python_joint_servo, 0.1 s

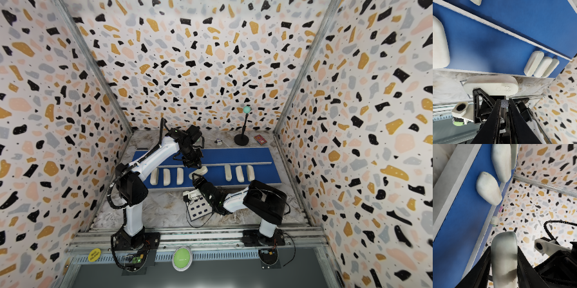R joints 61 100 34 50 26 -98, 276 39 121, 82 53 -23, 3 35 94, 35. L joints -37 114 113 -79 17 -58, 303 18 191, -3 -35 -94, 34 -88 32, 11. Camera -139 -40 873, 66 -4 -75, -3 -100 3
right.servo_j([1.071, 1.753, 0.601, 0.871, 0.457, -1.712])
right.gripper.move(0.035)
left.servo_j([-0.637, 1.992, 1.981, -1.374, 0.298, -1.012])
left.gripper.move(0.011)

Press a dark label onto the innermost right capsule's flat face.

right.servo_j([1.069, 1.753, 0.604, 0.864, 0.457, -1.710])
right.gripper.move(0.019)
left.servo_j([-0.639, 1.997, 1.984, -1.369, 0.294, -1.013])
left.gripper.move(0.006)
